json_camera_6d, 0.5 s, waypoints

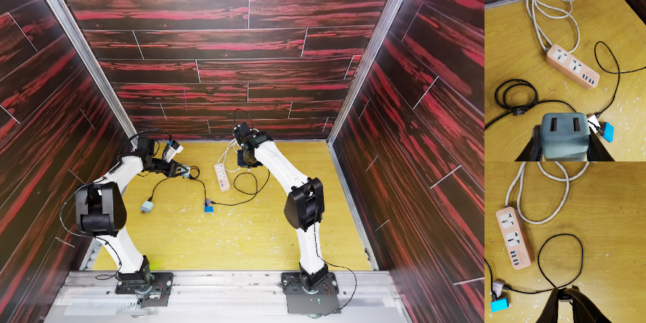R 30 9 888, -2 28 96, 100 0 2, 15. L -264 35 924, 68 16 72, 67 28 -69, 41. Camera 891, -1 -63 -78
{"right": {"position": [0.030, 0.009, 0.888], "rotation": [-0.006, -0.961, 0.276, 1.000, 0.000, 0.020], "gripper": 0.015}, "left": {"position": [-0.264, 0.035, 0.924], "rotation": [0.308, -0.948, -0.085, 0.665, 0.278, -0.693], "gripper": 0.041}}

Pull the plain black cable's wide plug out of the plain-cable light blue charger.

{"right": {"position": [0.090, 0.051, 0.903], "rotation": [0.212, -0.853, 0.477, 0.977, 0.184, -0.105], "gripper": 0.000}, "left": {"position": [-0.338, 0.071, 0.956], "rotation": [0.482, -0.853, 0.202, 0.744, 0.276, -0.608], "gripper": 0.000}}
